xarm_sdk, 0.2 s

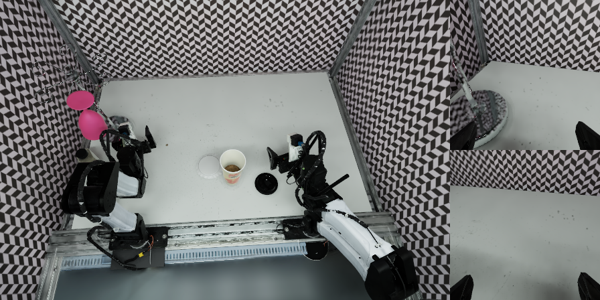R 266 -216 138, 92 29 -27, 30 -95 -3, 94. L 367 325 125, 98 17 -11, 17 -98 3, 94. Camera -146 15 927, 46 -3 -89, -6 -100 0
right.set_servo_cartesian([266.3, -215.6, 138.2, -173.5, -74.0, 11.1])
right.set_gripper_position(850)
left.set_servo_cartesian([366.9, 325.1, 125.0, 165.4, -83.2, 24.5])
left.set_gripper_position(850)

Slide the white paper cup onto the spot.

right.set_servo_cartesian([235.6, -194.1, 122.6, -178.5, -66.3, 23.4])
